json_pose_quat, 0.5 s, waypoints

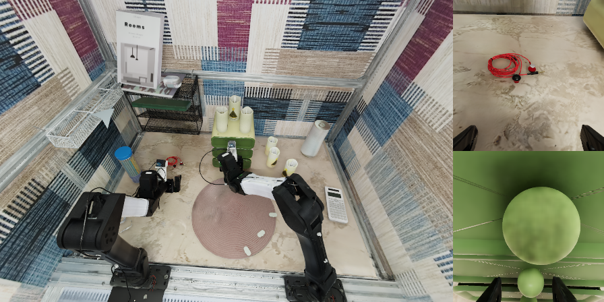R 488 11 119, 93 3 -36, 3 -100 1, 48. L 386 294 65, 87 -9 -48, -7 -100 5, 92. Camera -99 6 817, 66 3 -75, 7 -100 1
{"right": {"position": [0.488, 0.011, 0.119], "rotation": [0.004, -0.824, -0.017, -0.567], "gripper": 0.048}, "left": {"position": [0.386, 0.294, 0.065], "rotation": [0.040, 0.861, -0.018, 0.506], "gripper": 0.092}}

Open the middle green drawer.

{"right": {"position": [0.488, 0.008, 0.119], "rotation": [0.004, -0.824, -0.018, -0.566], "gripper": 0.037}}
